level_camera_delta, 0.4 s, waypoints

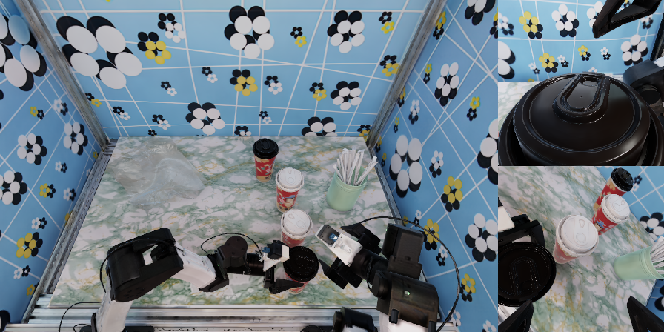R 207 645 282, -34 66 67, 61 -38 70, 91. L 130 760 270, 100 5 -8, -8 -1 -100, 79. Camera 885, 0 77 64, 100 0 0

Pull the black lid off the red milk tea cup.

R485502468495488497500 L500503495500502501497
